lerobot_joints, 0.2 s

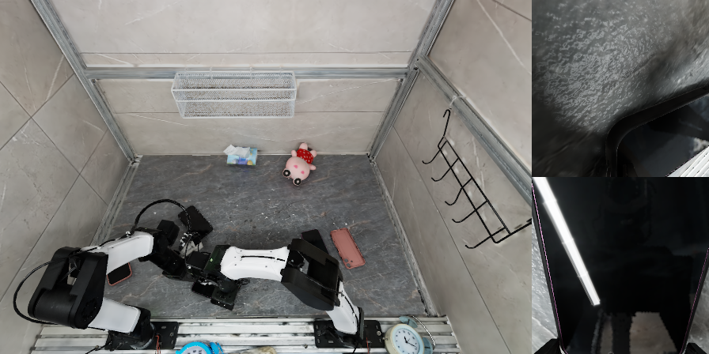R joints 72 117 83 -58 0 0, 117 48 25, -1 -2 -100, 95 -32 0, 72. L joints -11 85 36 -46 33 9, 162 180 16, -20 -52 -83, -25 -79 55, 10. Camera -117 -57 888, 64 -1 -77, -1 -100 0
{"right_j1.pos": 72.2, "right_j2.pos": 117.2, "right_j3.pos": 83.3, "right_j4.pos": -58.0, "right_j5.pos": 0.3, "right_j6.pos": 0.0, "right_grip.pos": 79, "left_j1.pos": -11.2, "left_j2.pos": 85.3, "left_j3.pos": 35.9, "left_j4.pos": -46.2, "left_j5.pos": 33.2, "left_j6.pos": 8.6, "left_grip.pos": 11}

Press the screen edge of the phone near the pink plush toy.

{"right_j1.pos": 72.1, "right_j2.pos": 118.1, "right_j3.pos": 82.3, "right_j4.pos": -57.1, "right_j5.pos": 0.1, "right_j6.pos": -0.2, "right_grip.pos": 78, "left_j1.pos": -12.5, "left_j2.pos": 87.5, "left_j3.pos": 32.6, "left_j4.pos": -40.1, "left_j5.pos": 29.0, "left_j6.pos": 9.0, "left_grip.pos": 0}
